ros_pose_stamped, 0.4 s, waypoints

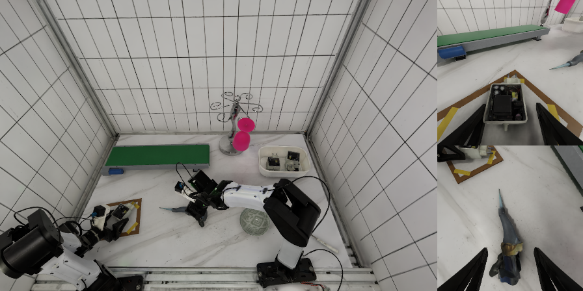R 259 22 76, 26 52 -82, 89 -45 0, 73. L 258 339 27, 78 -51 -37, -53 -84 3, 77. Camera -135 -68 860, 67 -4 -74, -9 -100 -2
right_pose: {position: {x: 0.2588, y: 0.0221, z: 0.0762}, orientation: {x: -0.812, y: -0.499, z: -0.257, w: 0.161}}
right_gripper: {position: 0.0727}
left_pose: {position: {x: 0.2582, y: 0.3394, z: 0.0272}, orientation: {x: 0.797, y: -0.222, z: 0.536, w: 0.168}}
left_gripper: {position: 0.0771}

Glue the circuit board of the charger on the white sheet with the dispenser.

right_pose: {position: {x: 0.2631, y: 0.0279, z: 0.0367}, orientation: {x: -0.802, y: -0.517, z: -0.250, w: 0.165}}
right_gripper: {position: 0.0717}
left_pose: {position: {x: 0.2446, y: 0.3605, z: 0.0487}, orientation: {x: 0.814, y: -0.235, z: 0.509, w: 0.151}}
left_gripper: {position: 0.0879}
